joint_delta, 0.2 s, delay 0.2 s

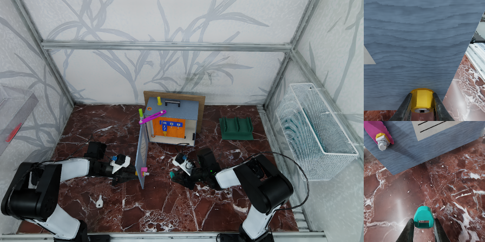R joints 29 98 31 23 -42 -17, 255 -35 55, 16 84 -51, 92 -31 -22, 23. L joints -4 91 36 -15 73 70, 242 122 112, 1 -96 -29, -100 0 -1, 27. Camera -151 -43 902, 65 -2 -76, -1 -100 2

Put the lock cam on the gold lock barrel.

R494587473841351541477 L500500500500500500473
